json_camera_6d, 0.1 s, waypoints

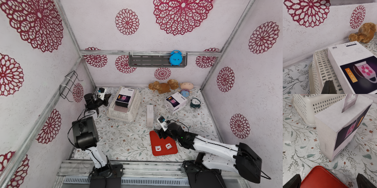R 129 237 847, -55 -12 83, 74 -54 41, 78. L -258 10 954, 54 -49 68, 83 43 -35, 0. Camera 937, 0 -65 -76
{"right": {"position": [0.129, 0.237, 0.847], "rotation": [-0.399, -0.833, -0.383, 0.735, -0.540, 0.409], "gripper": 0.078}, "left": {"position": [-0.258, 0.010, 0.954], "rotation": [0.122, -0.756, -0.643, 0.834, 0.430, -0.347], "gripper": 0.000}}

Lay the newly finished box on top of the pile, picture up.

{"right": {"position": [0.124, 0.235, 0.838], "rotation": [-0.207, -0.850, -0.484, 0.872, -0.385, 0.304], "gripper": 0.083}, "left": {"position": [-0.251, 0.011, 0.991], "rotation": [0.178, -0.755, -0.631, 0.687, 0.555, -0.470], "gripper": 0.001}}
